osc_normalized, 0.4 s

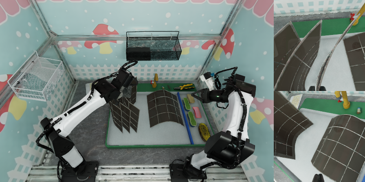R 314 -313 329, 50 64 -59, 48 -76 -43, 0. L 358 68 308, 70 -8 -71, -11 -99 0, 4. Camera -126 -7 878, 64 0 -77, 2 -100 2

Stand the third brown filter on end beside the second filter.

[0.000, 0.000, 0.000, 0.000, 0.000, 0.000, 1.00, 0.013, 0.003, -0.074, -0.011, 0.025, 0.011, 1.00]
